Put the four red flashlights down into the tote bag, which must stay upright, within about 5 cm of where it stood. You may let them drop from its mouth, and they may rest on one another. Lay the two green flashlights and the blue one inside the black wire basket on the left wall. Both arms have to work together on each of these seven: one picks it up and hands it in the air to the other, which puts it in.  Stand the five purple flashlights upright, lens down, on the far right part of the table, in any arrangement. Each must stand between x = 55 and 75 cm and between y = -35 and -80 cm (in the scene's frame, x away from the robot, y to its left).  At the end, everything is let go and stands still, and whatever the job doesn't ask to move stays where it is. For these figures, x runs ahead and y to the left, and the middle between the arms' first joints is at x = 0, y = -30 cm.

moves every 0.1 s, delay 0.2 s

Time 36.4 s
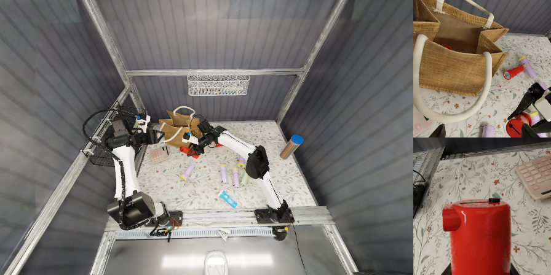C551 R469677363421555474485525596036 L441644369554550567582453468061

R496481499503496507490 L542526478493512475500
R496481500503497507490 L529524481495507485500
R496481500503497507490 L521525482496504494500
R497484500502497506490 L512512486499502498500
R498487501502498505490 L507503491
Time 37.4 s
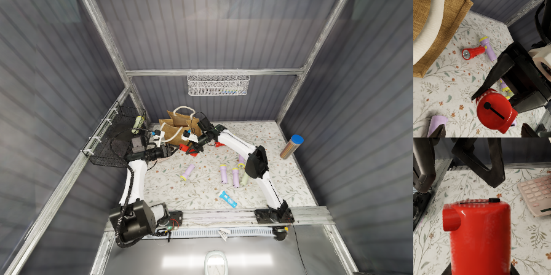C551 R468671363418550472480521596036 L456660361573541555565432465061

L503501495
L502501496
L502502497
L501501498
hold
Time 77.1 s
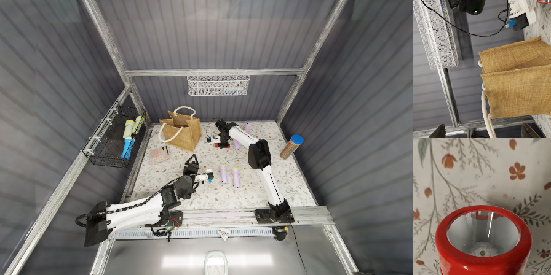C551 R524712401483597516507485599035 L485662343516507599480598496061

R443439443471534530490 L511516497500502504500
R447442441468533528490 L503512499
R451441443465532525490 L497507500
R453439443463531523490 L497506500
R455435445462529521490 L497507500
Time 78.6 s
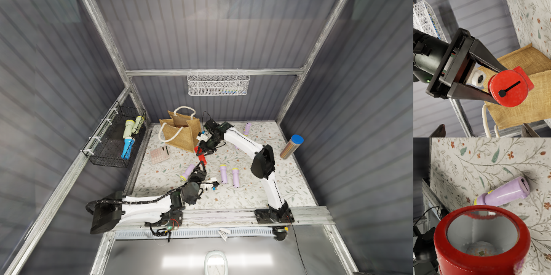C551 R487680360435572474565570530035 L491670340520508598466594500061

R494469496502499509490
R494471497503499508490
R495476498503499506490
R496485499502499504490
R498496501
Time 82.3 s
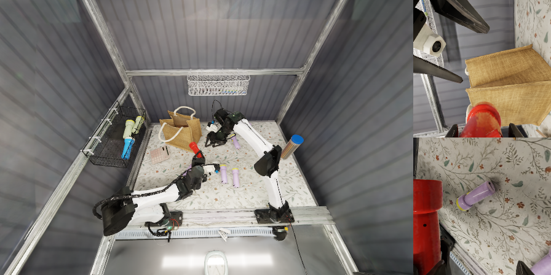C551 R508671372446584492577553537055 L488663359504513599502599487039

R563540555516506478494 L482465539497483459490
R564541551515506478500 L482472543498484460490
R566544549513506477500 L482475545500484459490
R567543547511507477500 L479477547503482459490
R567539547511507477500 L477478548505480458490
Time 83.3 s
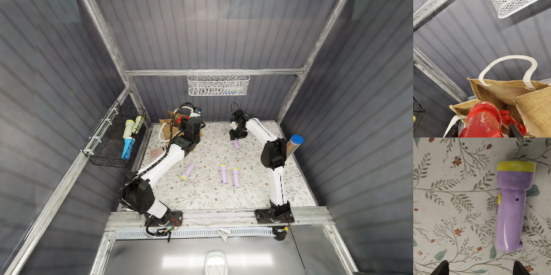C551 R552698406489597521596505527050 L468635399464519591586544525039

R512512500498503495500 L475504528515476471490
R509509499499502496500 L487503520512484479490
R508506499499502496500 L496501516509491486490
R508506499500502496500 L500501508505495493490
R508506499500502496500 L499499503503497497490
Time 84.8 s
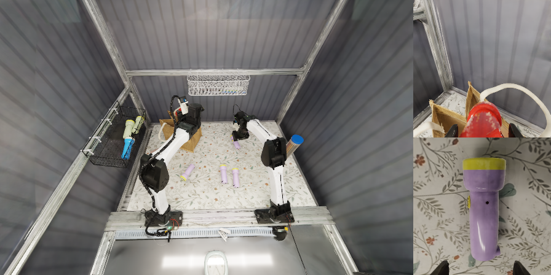C551 R557702407494598520597501524050 L460635413447519582584503554039

hold
hold
hold
hold
hold
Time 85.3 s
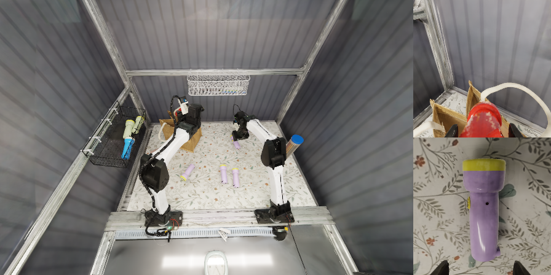C551 R557702407494598520597501524050 L460635413447519582584503554039

R498515510504498501500 L500509507502502498490
R498530520507497502500 L499518513505504496490
R498544518505497502500 L497531516504504497490
R499550513502497501500 L495543516501504499490
R499542507501497501500 L497541513499503501490
R498532503501497501500 L499536510498503502490
R498517502501497501500 L501522505499503501523
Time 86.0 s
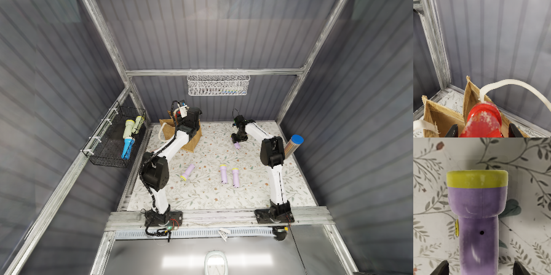C551 R557716410494597522597501524050 L457646417447519583584502554039

R498508501501497501500 L502511502500503500523
R499505499500497500470 L502505499500502500518
R499505497499498500470 L501506498
R499505497499498500484 L500508490491512500500
R499506496499499500485 L498510482484521501500
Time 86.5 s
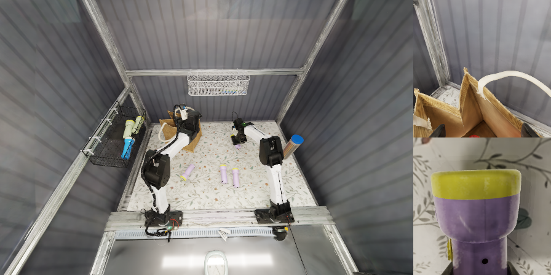C551 R557719411494597522597501524036 L457650418447519583584502554061

R501492488496496499485 L484502468482527500500
R502479480493494498490 L473488458485528497500
R500470482495479500490 L466480452488527496500
R498464487499465502490 L467482450488527495500
R500474496506451504490 L472489450487527496500
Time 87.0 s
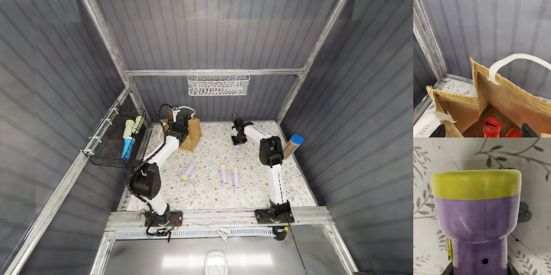C551 R558718407495599517596500528036 L446646407465532588594506535061

R504482503512442505490 L476494449486527496500
R509493497512439505490 L479495450487526496500
R511502491510438504490 L482493451488525495500
R509503482504442503490 L486486457492523495500
R508503471499446502490 L490480462495520496500
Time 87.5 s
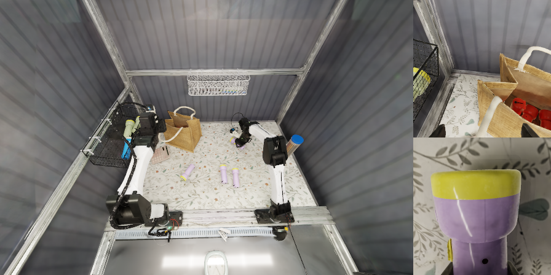C551 R562718406484598513569502572036 L426637391482540590598504518061

R505503470496454501490 L491478471499514497500
R505503473495461501490 L490478479502507498500
R504503478495471501490 L498486487502505498500
R502503483496478502490 L506493492501505498500
R499503488496486502490 L511497495500506499500
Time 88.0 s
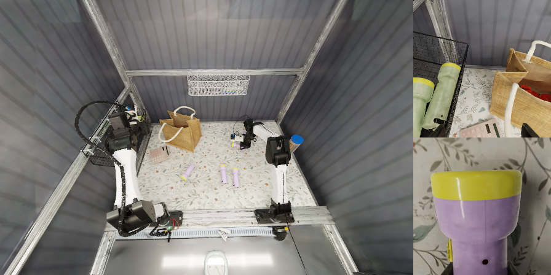C551 R566719402478597506522499597036 L413628380490543590599501511061

R497503490496492502490 L510498496501506499500
R497502491497495501514 L509497496501505499500
R498502492497497501514 L508497497501505499500
R498502492497498501512 L507497497501504500500
R498501493497498500500 L505497497
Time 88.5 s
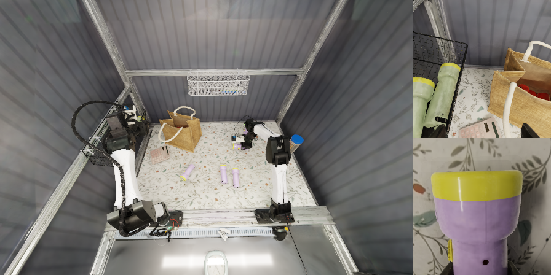C551 R567719401478598503511500599043 L414627379493544590600500508061

R498485488494504500500 L503497497
R499469483491509500500 L501499498
R498465486487532503500
R497468488484552505500 L498503501
R496474488482564505500 L498504501
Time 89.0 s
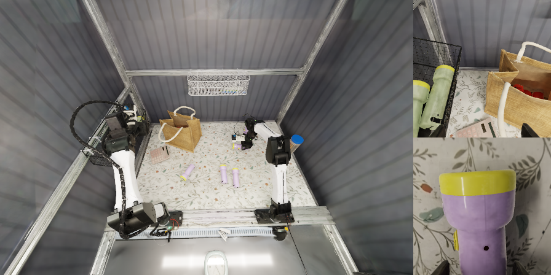C551 R567714401478598501520504598049 L416625378496542591600500505061

R496475490482569506500 L499504501
R496475493483569506500 L499503501
R496474494483570506500 L499503502
R496474494483570505500 L499503501
R496473494483570505500 L499503501
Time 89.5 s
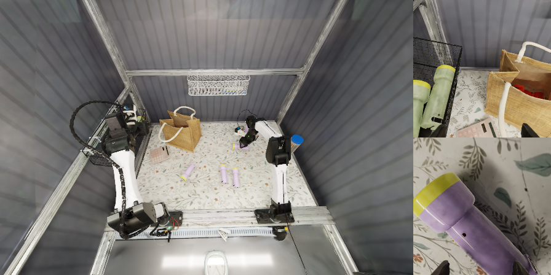C551 R567711399476597499583521552049 L416625378495542591600500505061

R495473495483569505500 L499503501
R495473496484569505500 L499503501
R496472498484569505500 L499503501
R497473498483569505500 L500502501
R497475499482569505500
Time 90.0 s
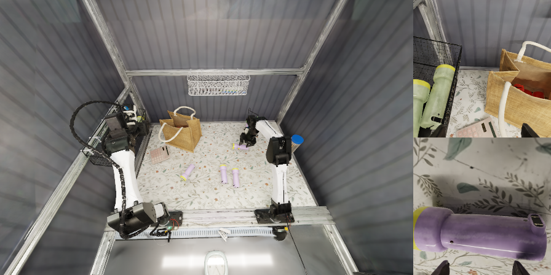C551 R566709398474596498592524468049 L416626378495543590600500505061

R497477499481569504500
R497479498481567504500
R497481498481565504500
R498483497482558504500
R499483498484552504500
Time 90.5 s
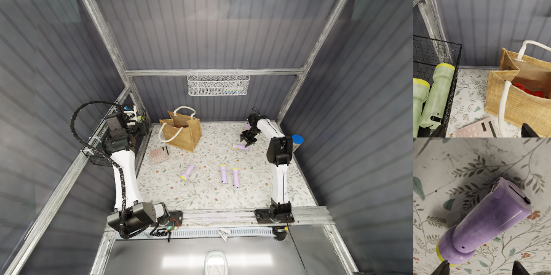C551 R566706399470596499537511408049 L416626378496543590600500505061

R500484501491537502500
R501487502496525500500
R500488501499514499500
R500488501501507499500
R500488500502503499500
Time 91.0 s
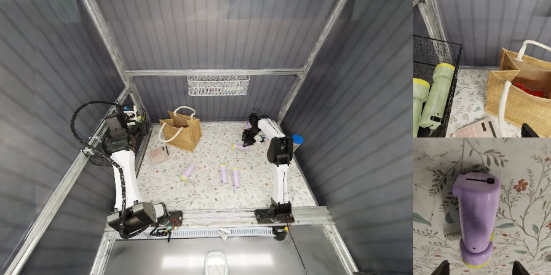C551 R566705400469595500492498400049 L416626378496543590600500505061

R500488500503501500500
R500488500503500500500
R500488499
R500488499
R500489499
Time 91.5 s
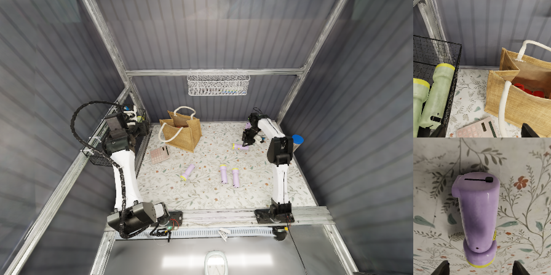C551 R566704400469595501490498401049 L416626378495543590600500505061

R500493498
R500499498
R500503498
R501504498
R501504498
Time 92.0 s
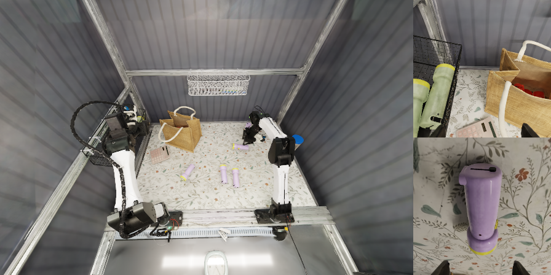C551 R566701401469595504490501401049 L416626378495543590600500505061

R501504498
R500503498
R500503498
R500502499
R500502499
hold
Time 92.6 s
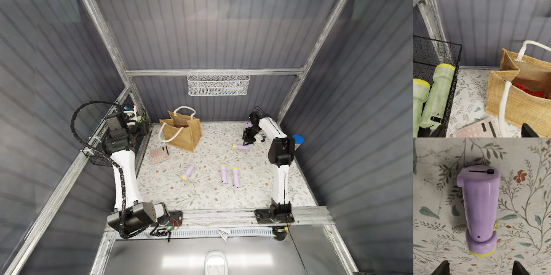C551 R566701400469595504490500401049 L416626378495543590600500505061

hold
R497517509503501500500 L507513492492495498500
R494533518506502500500 L515527483485490496500
R493544516505502500500 L532539480478490496500
R492546515504503500500 L541544477473491497500
R491542510502502500500 L548544476473492498500
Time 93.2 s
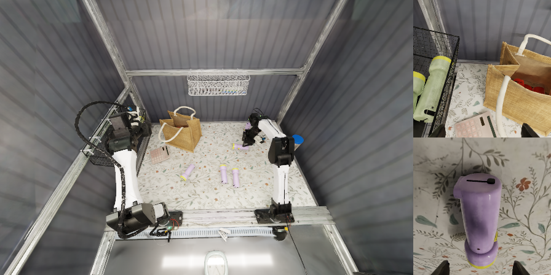C551 R566708401469595505489501401049 L422632377494552585600499508061

R491539505500502499500 L548543477474492499500
R494528503 L549542478476492499500
R496519502499501500500 L549540479478492499500
R498513502499500500471 L550539478479492499493
R499512501499500500471 L551538478479492499493
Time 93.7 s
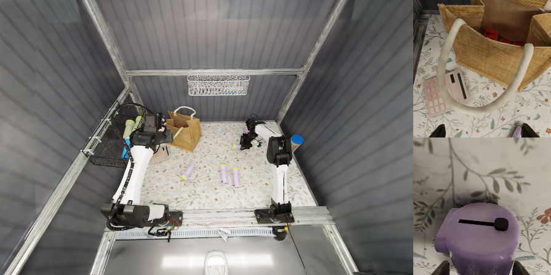C551 R564717402470595506487502401049 L448650372496576564600500506061

R499512501498499500484 L552537478479493499494
R499512500498499500485 L553537478479493499500
R502495497498497500485 L557538474477494497500
R506478494497495500490 L563539469475496495500
R496467509514481502490 L562538467475496495500
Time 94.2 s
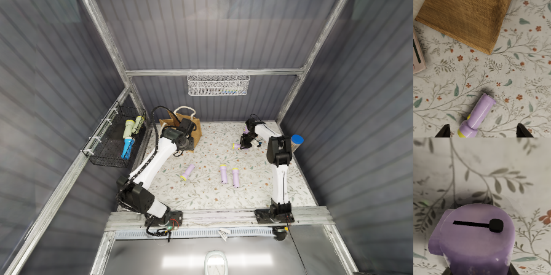C551 R564717402470595506487502401035 L472666366498590543600500505052

R485461526533467505490 L561537466475496496500
R478465530544458504490 L558536466475496498500
R473464534551454502490 L557535466475496499500
R471466537554454499490 L555534467477496500500
R467467539555453496490 L554533468478496501500
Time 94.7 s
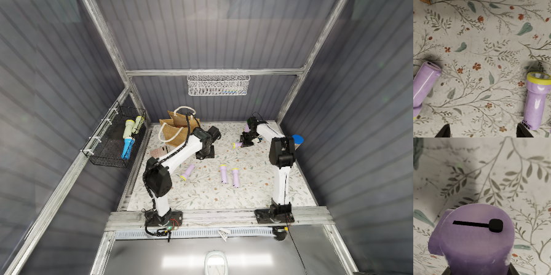C551 R563710403466592518519526405035 L503685357502599514600497505052

R465466542556454494490 L552529474486496499500
R465462544557456492490 L551525481493497498500
R466459545558458489490 L533519483497499501500
R466456546560459488490 L519513488499502504500
R467452547561461486490 L504507492498501505500
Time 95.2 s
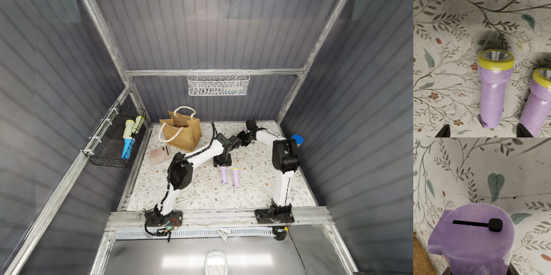C551 R554708411457579543563560451035 L526699349505600501600495504052

R467449547562462484490 L497502495498500505500
R468449548563464482490 L493499498499499505500
R468452546563466481490 L492499497499498505500
R470463543561469479490 L491499497498498505500
R472468540560472478490 L491499497498499505500
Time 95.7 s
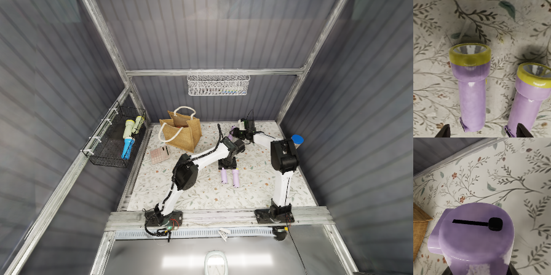C551 R545697425448555565582553521035 L530701347505600501600495502052

R477470536556477481490 L491500497498499505500
R480467532553480483490 L492501496498500504500
R487475526540487489490 L494501497499500503500
R493486522528493493490 L497501498
R495487516519496497490
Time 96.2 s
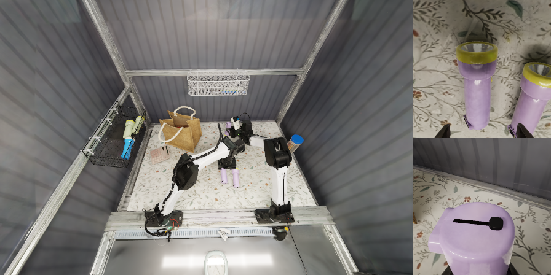C551 R540698435441535573580513559035 L528700347501600500600499503052

R495485512515497500490
R495480511513497501490
R495478510513497502490
R495480510512497502490
R495481509511497502490
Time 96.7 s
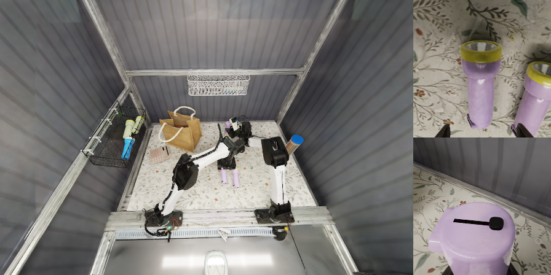C551 R540700436441532574579506561035 L528700347500600500600500503052

R495483507510498502490
R496487504507498501490
R497491503505499501490
R499495502503499501490
hold
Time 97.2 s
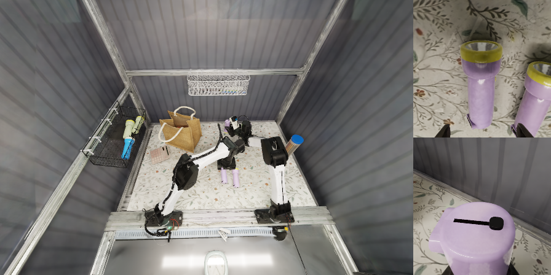C551 R539695438439525575578501563035 L528701346500600500600500503052

hold
hold
hold
R503508499501501500490 L507514506502501496492
R506514499504501500490 L513529512504503492492
R506523498 L510541510503504494500
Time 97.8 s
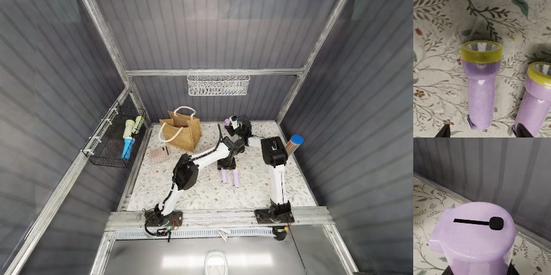C551 R538694439438523575577500563035 L528702347500600500600500503049

R505532496500501500490 L509542508502503495500
R505531496 L507533507501502496500
R505525496498501499490 L504529504500502498500
R505514497 L502518502
R505508497498501500490 L502508502499501499500
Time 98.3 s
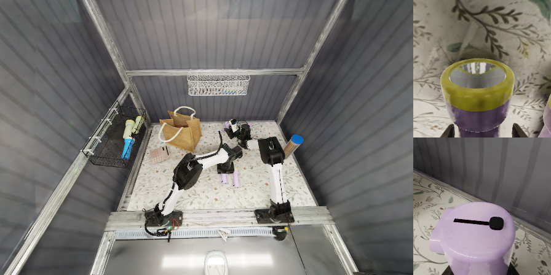C551 R538703438438521576577499563035 L528718347501600501600499501045

R504506496498501500523 L501502501499501499475
R504507496497500500523 L501501501499500499475
R504507495497500500517 L500501500499500500485
R504508495496501499500 L500501500499499500485
R510498483500497497500 L497484495496500501485
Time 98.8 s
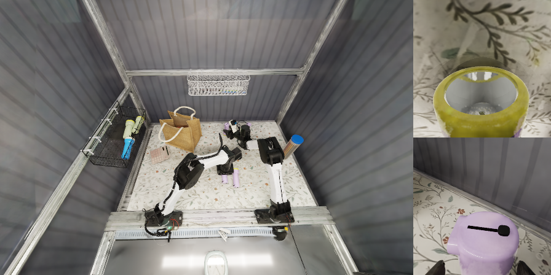C551 R538703438438520576577498564057 L528719347501600501600499501035

R515487470504493496500 L493466489494501502490
R518476456517485487500 L506452505494501487490
R517458451532479480500 L520442523495500470490
R509452444543475476500 L520441545495498461490
R502459436546473475500 L519438560497496457490
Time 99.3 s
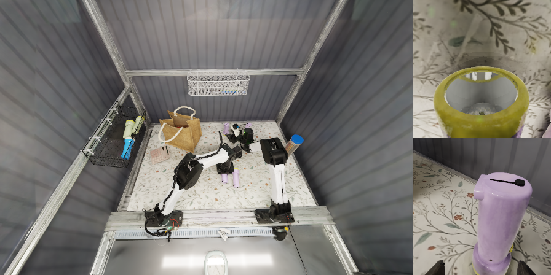C551 R544703428432521570569486571057 L528714347506600495600494502035

R495469429546474475500 L520438567498497457490
R492474427546475476500 L520439564499498457490
R489474425547476478505 L521445555499498461490
R486473424548477480505 L519458547497497465490
R486475425547478482500 L513474530496498475490
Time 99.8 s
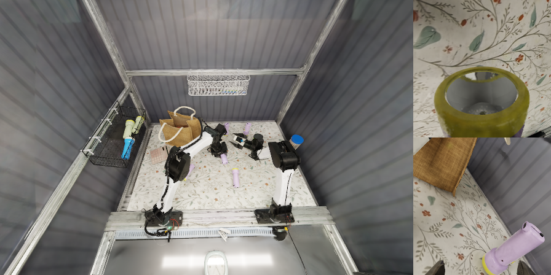C551 R543694405417510556538437568058 L528697372546589496588455515035

R486478426546479484500 L507482519497498482490
R489482436541482486500 L507484508499499488490
R489486443537484488500 L509484504500501490490
R493494462524490492500 L509486502501502492490
R497501477512495495500 L508487501501502492490
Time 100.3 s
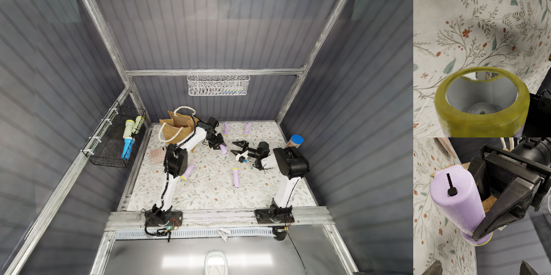C551 R539685378406502535507403523061 L528692383563578497576439523035

R499505488503498497500 L507487502501502493490
R500505491 L507487502501502493490
R500505492497500498500 L506489502501501494490
R500505492496500499500 L504490503502501496490
R500505493495500499500 L502492503502500497490
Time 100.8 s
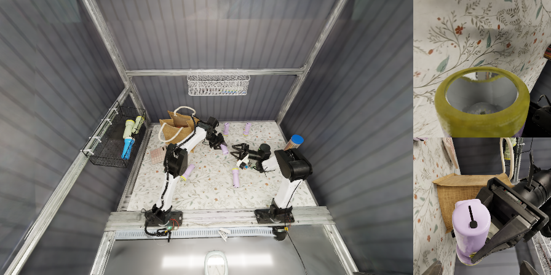C551 R538684374405501530502400509061 L530691383565575495574437523035

R500505493494500499500 L501494502
R500504494495500499500 L500495502
R500503496496500500500 L500496501
R499503498 L500496500
R499502500 L499496500
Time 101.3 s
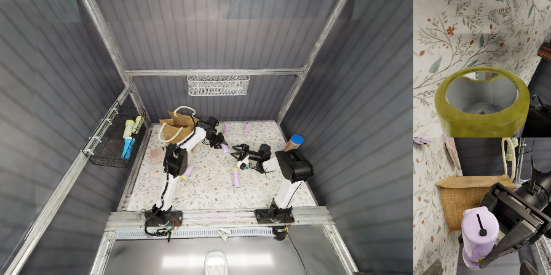C551 R539685372405502530501401512061 L531690383568573496572434522035

L499496500
L499497500
L500497500
L500497500
L500497500
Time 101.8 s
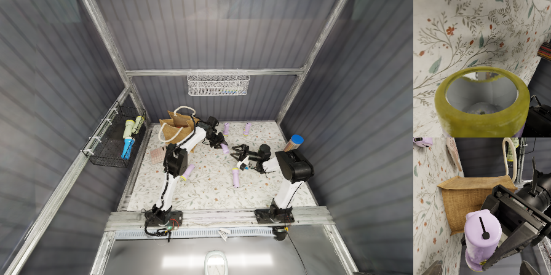C551 R538685372405503530501401513061 L531690383568573496572434522035

L499497500
L499497500
L500497500
L500498500
hold
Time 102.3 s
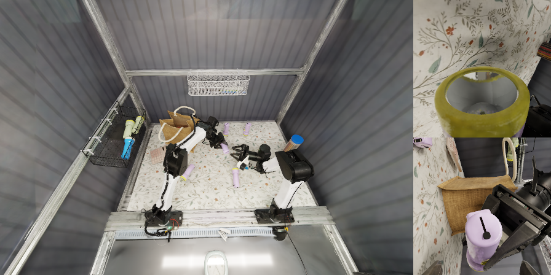C551 R538685372405503530502401514061 L531689383568573496572434522035

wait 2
R486503510499503499500
R472505520498506498500
R465504520498505498500
R469504518498504499500
R485504512498504499500
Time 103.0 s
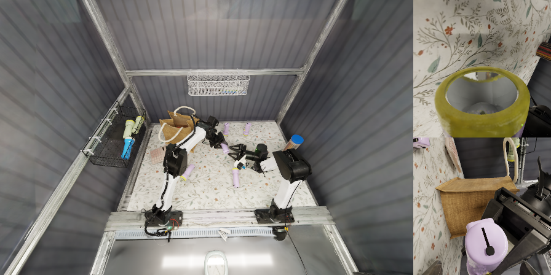C551 R532685373404503530501401514061 L531689383568573496572434522035

R495504508498503499500
R500502505499502500460
R500500503500501500460
R500499502500500500478
R500502502499500500485
